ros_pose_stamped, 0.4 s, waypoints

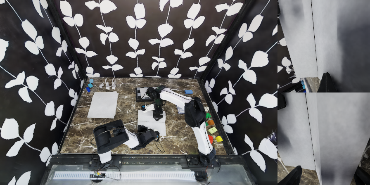R 306 -41 49, -18 -1 -98, 98 -6 -18, 87. L 229 63 12, 82 -10 -57, -56 6 -82, 0. Camera -134 115 885, 62 -2 -79, -2 -100 2
right_pose: {position: {x: 0.3059, y: -0.0415, z: 0.0486}, orientation: {x: -0.725, y: -0.683, z: 0.070, w: 0.056}}
right_gripper: {position: 0.0875}
left_pose: {position: {x: 0.2290, y: 0.0632, z: 0.0122}, orientation: {x: -0.588, y: 0.661, z: -0.349, w: 0.307}}
left_gripper: {position: 0.0000}

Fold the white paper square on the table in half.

right_pose: {position: {x: 0.2857, y: -0.0371, z: 0.0986}, orientation: {x: -0.726, y: -0.686, z: 0.029, w: 0.027}}
right_gripper: {position: 0.0436}
left_pose: {position: {x: 0.2245, y: 0.0658, z: 0.0027}, orientation: {x: -0.584, y: 0.681, z: -0.326, w: 0.298}}
